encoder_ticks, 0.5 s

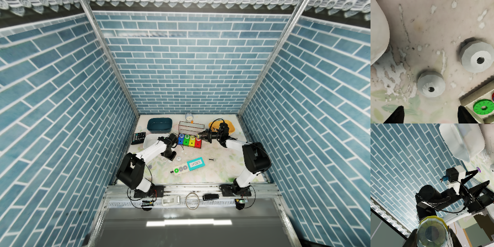R joints 13 100 51 34 -76 108, 335 -57 201, 1 100 -6, -54 -5 -84, 31. L joints -30 89 58 -57 0 -2, 226 174 65, 3 -2 -100, -47 -88 0, 57. Camera -107 61 891, 63 -1 -77, -1 -100 1
2198,3190,2628,2439,1184,3276,31,1708,3062,2703,1402,2053,2027,57

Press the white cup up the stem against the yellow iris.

2198,3190,2628,2439,1184,3276,20,1710,3064,2697,1395,2054,2029,58
